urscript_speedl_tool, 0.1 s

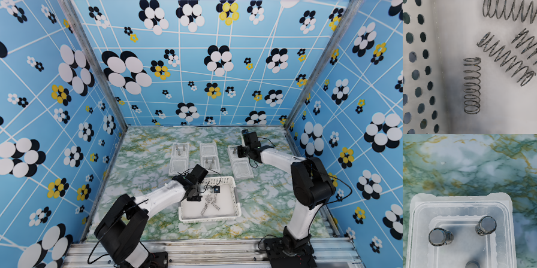R 246 792 575, -5 77 64, 100 -1 10, 15. L -8 810 341, 20 92 34, -1 34 -94, 25. Camera 878, 1 75 66, 100 -1 0

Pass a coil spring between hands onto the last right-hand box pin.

speedl(in_tool([-0.016, 0.000, 0.022, -0.01, -0.04, 0.02]), a=5) # right
rq_move(255) # right
speedl(in_tool([0.000, 0.000, 0.000, 0.00, 0.00, 0.00]), a=5) # left
rq_move(190) # left
